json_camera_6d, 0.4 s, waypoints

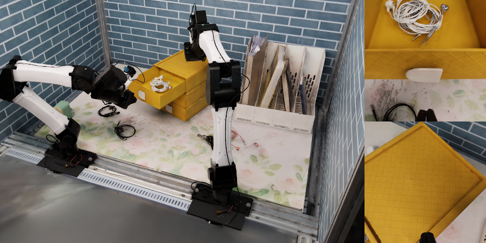R 50 -256 1392, -12 16 98, 99 -11 14, 0. L -188 -82 1328, 52 11 85, 77 38 -52, 0. Camera 919, 0 -80 -60
{"right": {"position": [0.050, -0.256, 1.392], "rotation": [-0.126, -0.981, 0.149, 0.985, -0.106, 0.135], "gripper": 0.000}, "left": {"position": [-0.188, -0.082, 1.328], "rotation": [0.379, -0.919, -0.112, 0.767, 0.379, -0.517], "gripper": 0.000}}

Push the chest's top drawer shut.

{"right": {"position": [0.047, -0.258, 1.403], "rotation": [-0.126, -0.981, 0.149, 0.985, -0.106, 0.135], "gripper": 0.000}, "left": {"position": [-0.186, -0.086, 1.328], "rotation": [0.359, -0.924, -0.134, 0.777, 0.375, -0.506], "gripper": 0.000}}
